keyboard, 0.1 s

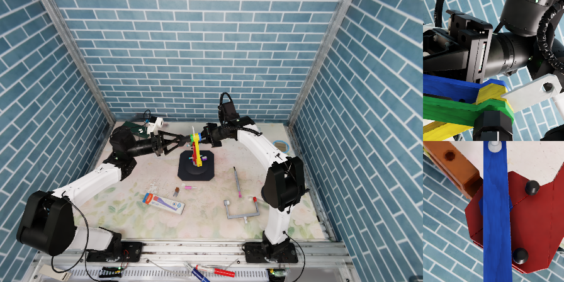R -46 618 536, -78 60 17, 23 53 -81, 13. L -122 540 466, 97 -2 25, 7 -94 -35, 64. Camera 861, 1 76 65, 100 -1 0

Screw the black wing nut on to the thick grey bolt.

R> x13
